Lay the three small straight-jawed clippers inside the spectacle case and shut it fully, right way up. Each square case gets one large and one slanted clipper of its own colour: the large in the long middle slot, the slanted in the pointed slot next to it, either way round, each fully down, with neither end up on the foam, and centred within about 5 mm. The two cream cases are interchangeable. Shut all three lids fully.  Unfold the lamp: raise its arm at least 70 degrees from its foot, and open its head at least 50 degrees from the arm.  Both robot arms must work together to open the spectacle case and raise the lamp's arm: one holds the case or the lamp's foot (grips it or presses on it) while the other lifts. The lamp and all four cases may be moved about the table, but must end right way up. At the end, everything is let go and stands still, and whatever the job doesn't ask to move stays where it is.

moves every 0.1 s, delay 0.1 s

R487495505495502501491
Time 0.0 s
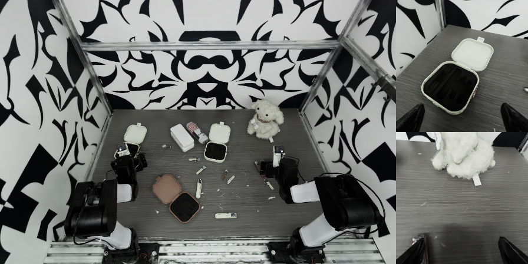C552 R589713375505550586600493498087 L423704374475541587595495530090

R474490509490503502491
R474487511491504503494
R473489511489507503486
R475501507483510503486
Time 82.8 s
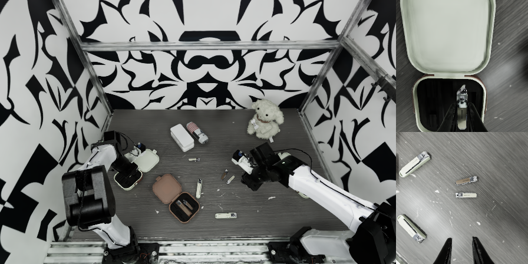C552 R548695341470591530570500571023 L426711356514598516579499439011

L495491491502503497490
L499495494502503497490
L502498495502503497490
L501500495502502497490
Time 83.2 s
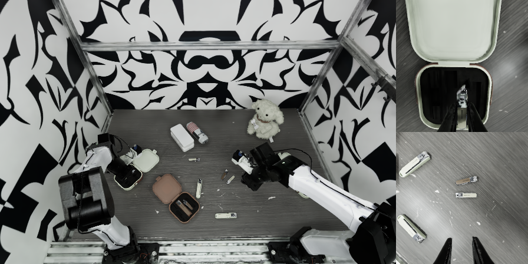C552 R548695341470591530570500571023 L424712354515598515578498438011

L500501496503502498490
L499501499503502498490
L499501500503502498490
L499500501503501498490
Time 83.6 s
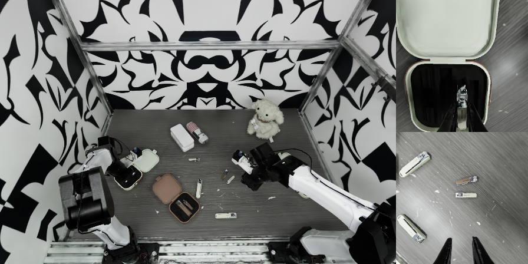C552 R548695341470591530570500571023 L424714353515598516578498438011

L500499500503501498490
L501499499502501497490
L501497500502501497490
L501496500502502497490
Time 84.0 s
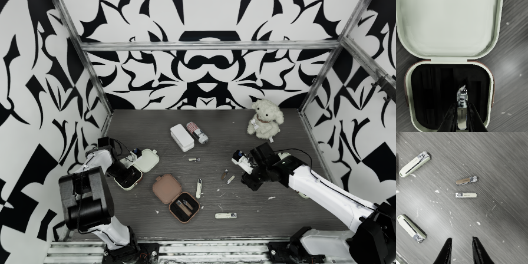C552 R548695341470591530570500571023 L424715353514598516578499438011

L501496500502502497490
L501496500502502497490
L501496500
L502497500
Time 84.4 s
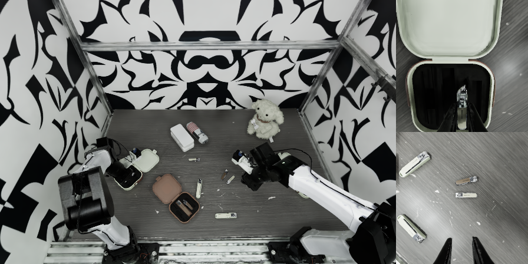C552 R548695341470591530570500571023 L423715353516597517578498437011

L502497500
L501498499
L500498499
L500498499
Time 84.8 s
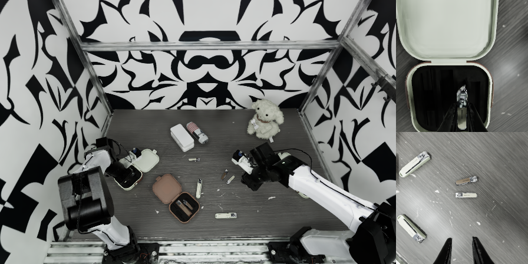C552 R548695341470591530570500571023 L424714353518597518577498436011

L499498499
L499498500
L499498500
hold
hold
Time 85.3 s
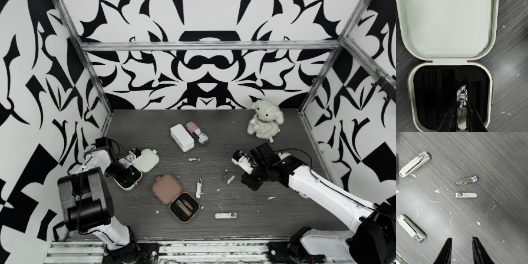C552 R548695341470591530570500571023 L424714353517597518577498436011

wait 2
L500503499499499500490
L500506499498499500490
L500509499497499500490
L500511499496499499490
L501514498496500499490
L501516498495500499490
L500516499495500499490
L500516499495499499490
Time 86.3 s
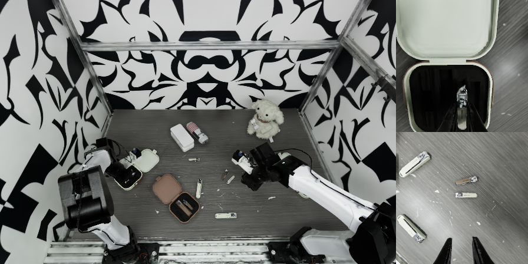C552 R548695341470591530570500571023 L424716353518597516577496436011

L500513500497499499490
L500510501
L500508502
L500508501
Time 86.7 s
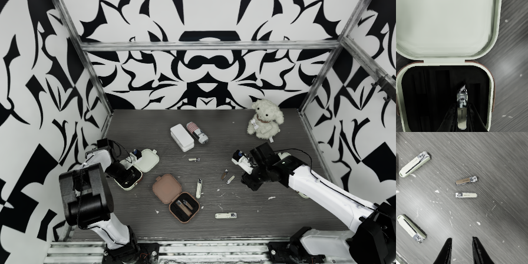C552 R548695341470591530570500571023 L424717353519597515577495437011

L500508500
L500508500
L500507500
L500505499
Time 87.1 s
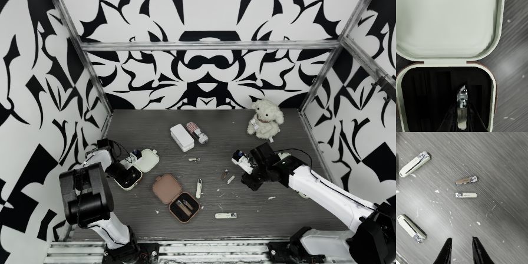C552 R548695341470591530570500571023 L424719353519597514577494437011

L500503499
hold
hold
hold
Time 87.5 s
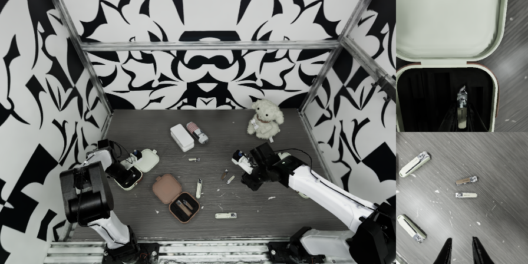C552 R548695341470591530570500571023 L424719353519597514577494437011

hold
R494501492499494499500 L500500500499500500514
R488501483499487497500 L500500500499500500507
R483508474498480496500 L500492500500501501505
R479514467497475494500 L500484501
R480519464497473494505 L499476502
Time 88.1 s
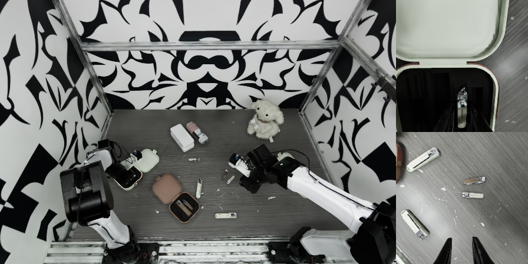C552 R543697335469592525556497583024 L424719352520597512577492437018

R480524462496472493505 L499469503
R481527462495472493505 L498472503
R480527464495472493500 L499479502
R486519475496480495500 L500487500
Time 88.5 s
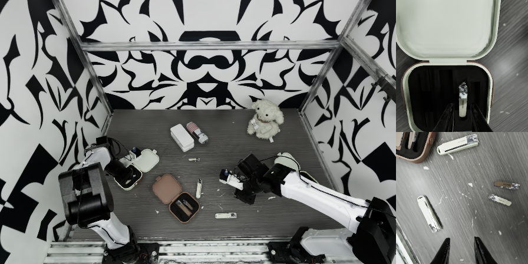C552 R538704324471595513532497595029 L424715353519597513577493437018

R486516477497482496500 L500490500
R487515479497483497500 L499489502
R486517477497482497500 L499489502
R491515482497487497500 L498490503
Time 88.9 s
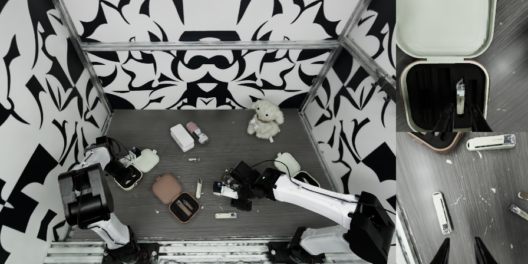C552 R534707318472596508516497599029 L424713353519597513577493437018

R492514485497489498500 L498492503
R493513487497491498500 L499496501
R493514486497491498500
R494514486497492498500
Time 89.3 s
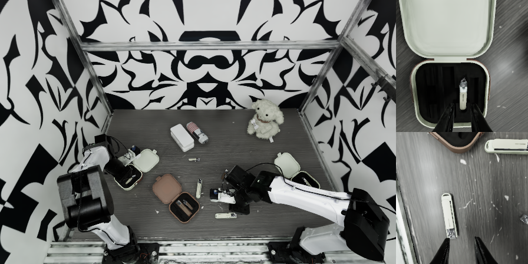C552 R533709316473596506510497599029 L423712353518597514578494437018

R495513487497492498500
R495513488497493498500
R495513488497493498500
R496512488497494498500
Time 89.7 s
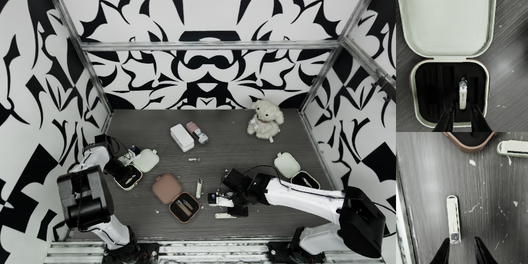C552 R532712314474596504504497600029 L423712353518597514578494437018

R497510490497495499500
R498507492497496499500
R499507493497497499500
R499506493497497499500
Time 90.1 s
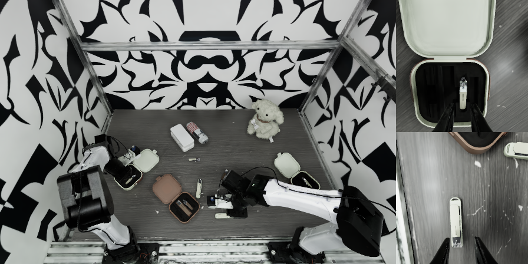C552 R531712314474596503502497600029 L423712353518597514578495437018

R499506493497498499500
R499506493497498499500
R500504495
R500501497
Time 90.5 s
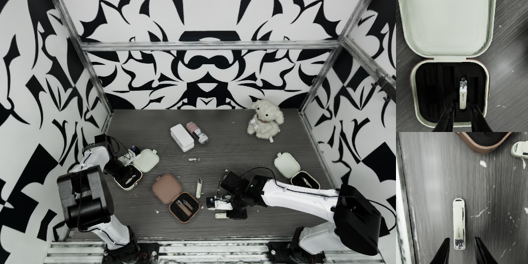C552 R531714312474597500500500600029 L423712353518597514577495437018

hold
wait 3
R497502499
R493505498
R494510499
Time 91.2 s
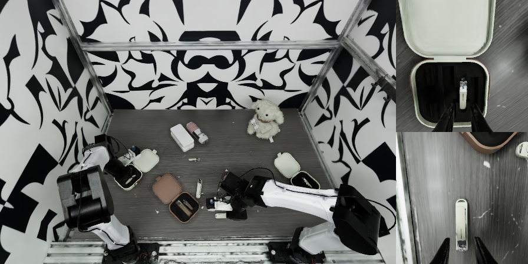C552 R530714311474597500499500600029 L423712353518597514577495437018

R496513501
R499512503
R499508503
R498506503
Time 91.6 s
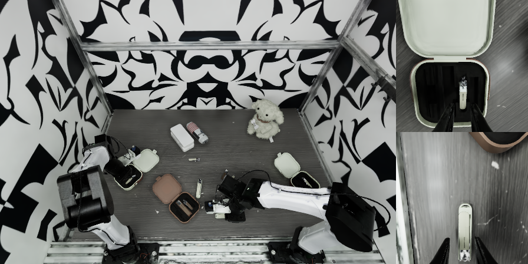C552 R530718311475597499498500600029 L423712353518597514577494437018

R498507503
R499509503
R499510503
R499507503
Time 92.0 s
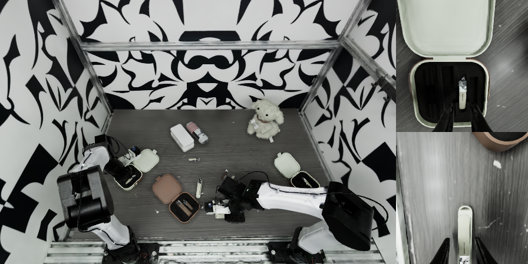C552 R530721311475597499498500600029 L423712353518597514577494437018

R498503503
R498501503
R499501503
R500501502
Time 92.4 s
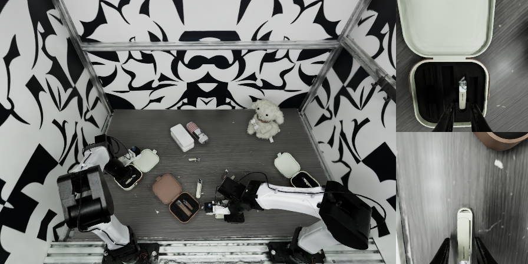C552 R529721311474597499498500600029 L423712353518597514577494437018

R500501502
hold
hold
hold
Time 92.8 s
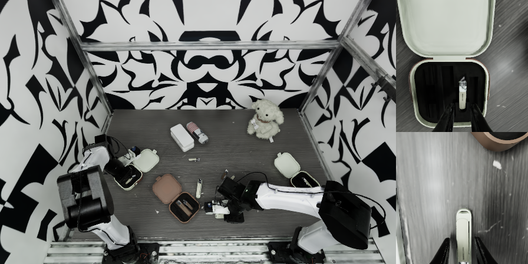C552 R529721311474597500499500600029 L423712353518597514577494437018

hold
hold
R501500501501500499471
R501500501501500499471
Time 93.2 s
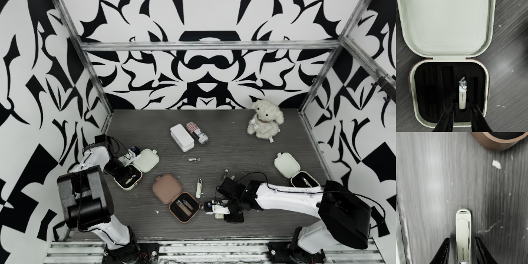C552 R529721311474597500500500600016 L423712353518597514577494437018

R501500501500500500484
R501500500500500500484
R500500500500500500484
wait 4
R504485502500501500490
R508470504500503500490
R521469510500507500490
R530471516501510501490
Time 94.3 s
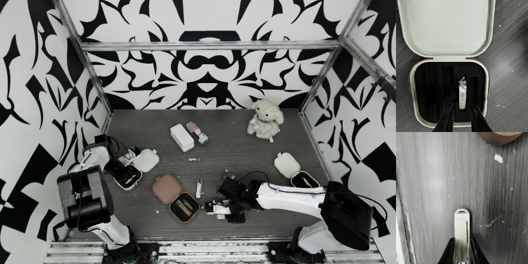C552 R533716313475597501504500600017 L423712353518597514577494437018

R539481518501512501490
R530491508500507499490
R532496505499507499490
R534496508499508499490
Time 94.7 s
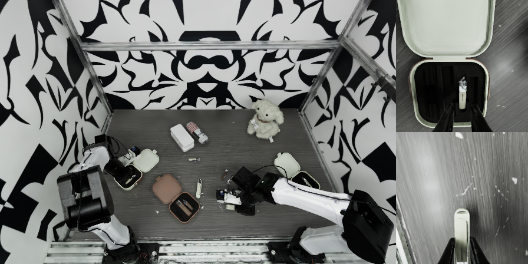C552 R541714317476597504515499599017 L423712353518597514577494437018

R541495512500510500490
R530494508500507501490
R529495506500505501490
R532495508499506501490
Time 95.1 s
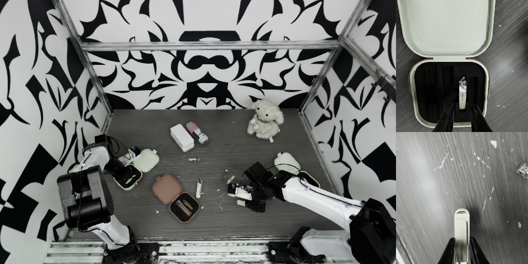C552 R554713322478597508529499596017 L423712353518597514577494437018

R539495511499509502490
R528495506500506502490
R526495504500504502490
R528495505499505502490
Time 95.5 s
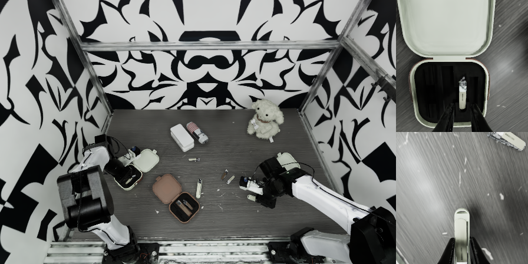C552 R566713326480597511540498592017 L423712353518597514577494437018

R537495510499508503490
R526495506500505503490
R524495506500504503490
R525494508500504503490
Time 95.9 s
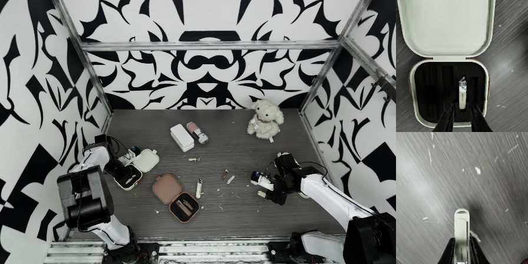C552 R577713330481597513551499586017 L423712353518597514577494437018

R535494512500508503490
R524493511501505503490
R523491513502504503490
R526490515503505503490
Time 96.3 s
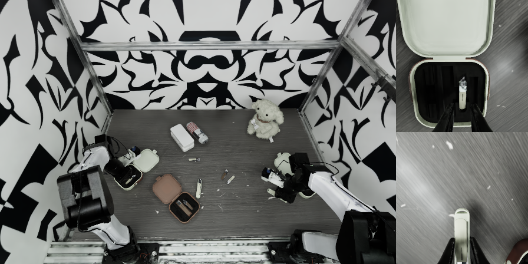C552 R586713332482597514559499581017 L423712353518597514577494437018

R535490519502508503490
R525491515502505502490
R524491515503505503490
R527491515503506503490
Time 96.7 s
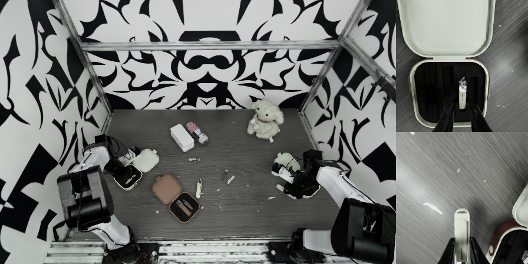C552 R598713337484597515568500573017 L423712353518597514577494437018

R536491519503509503490
R527491517503506502490
R525491517503506502490
R524491516503506502490
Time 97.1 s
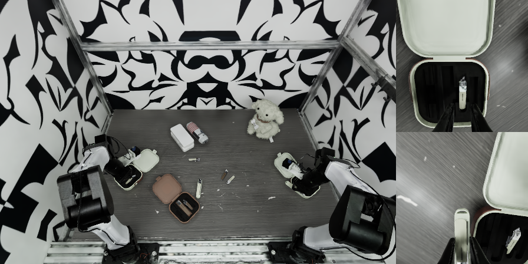C552 R607713340485597517575500566017 L423712353518597514577494437018

R527491517503507502490
R525491515504506502490
R519492513504504502490
R514495511504503502490
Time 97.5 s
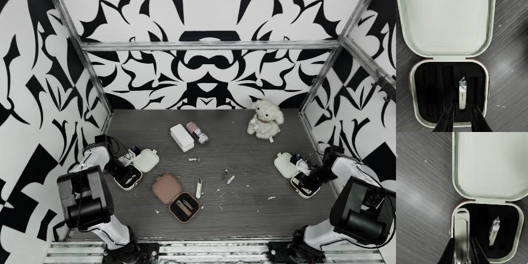C552 R616712344487597518580500559017 L423712353518597514577494437018

R511498511503502502490
R509499510503502502490
R508498511504501502490
R508497511504501501490
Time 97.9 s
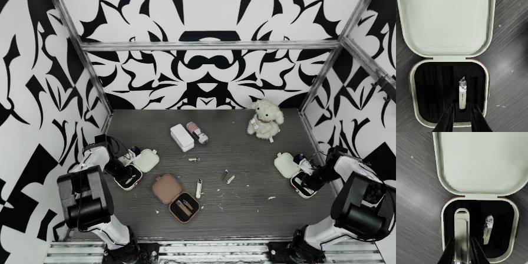C552 R618715344486598517582501557017 L423712353518597514577494437018

R509497511505502501490
R509498511504502501490
R507496509504501501490
R504495508504500502490
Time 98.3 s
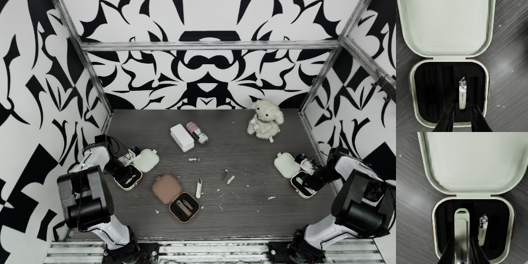C552 R620716345487597518583501555017 L423712353518597514577494437018

R503493508504500501490
R502493508504500502490
R501493507503500502490
R501493507503500502490
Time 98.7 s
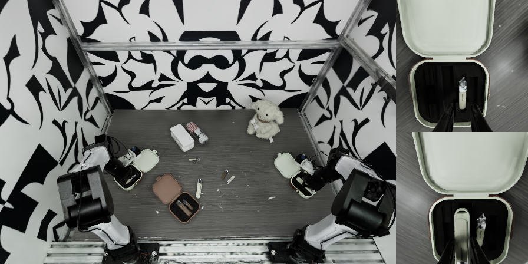C552 R621715346487597520583500555017 L423712353518597514577494437018

R501494506503500501490
R500497503
hold
hold
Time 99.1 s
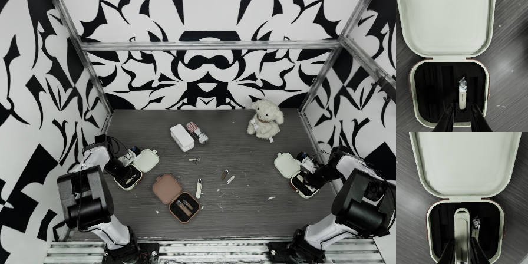C552 R621714347486597522584500555017 L423712353518597514577494437018

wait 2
R501502499
R501505498
R501505498
R500505497
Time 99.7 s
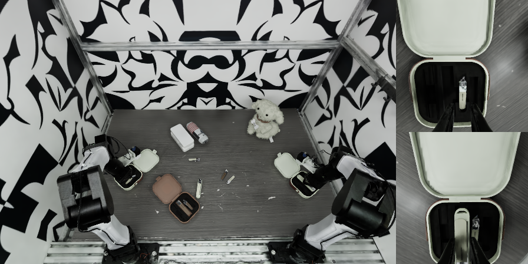C552 R622714348486596523584499555017 L423712353518597514577494437018

R498505496
R498505496
R498505496
R498505496
R498505496
